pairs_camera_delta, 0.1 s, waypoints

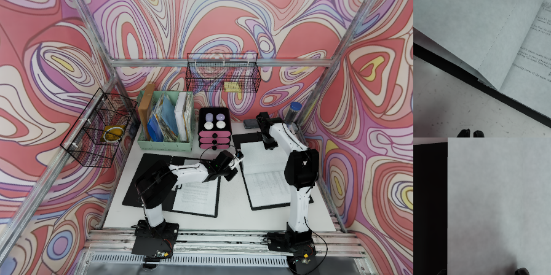R 364 39 969, 40 38 84, 12 88 -46, 42. L 149 168 901, 62 12 78, 55 64 -53, 2. Camera 891, -2 -63 -77

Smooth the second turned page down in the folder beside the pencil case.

R: position x=-3 y=-17 z=+49 rotation rx=+5.1 ry=+0.0 rz=+0.6 grip=+1 | L: position x=+3 y=+0 z=+1 rotation rx=-0.1 ry=-0.1 rz=+0.0 grip=+1
